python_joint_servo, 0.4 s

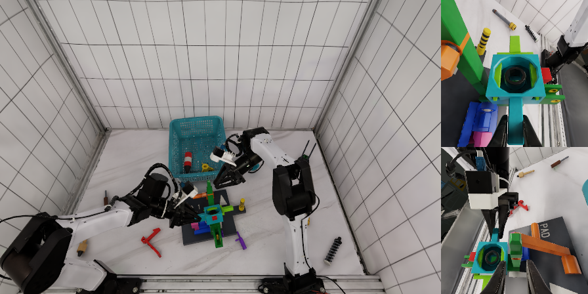R joints 18 124 106 -93 -62 -80, 301 -52 183, -43 79 -43, 84 19 -50, 22. L joints -33 81 37 -3 52 5, 198 19 129, -8 -89 -45, -83 -18 52, 14. Camera -123 -60 886, 65 0 -76, 0 -100 0
right.servo_j([0.307, 2.158, 1.842, -1.616, -1.088, -1.394])
right.gripper.move(0.022)
left.servo_j([-0.572, 1.422, 0.654, -0.045, 0.906, 0.090])
left.gripper.move(0.014)

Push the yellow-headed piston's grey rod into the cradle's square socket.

left.servo_j([-0.580, 1.439, 0.637, 0.003, 0.902, 0.083])
left.gripper.move(0.000)
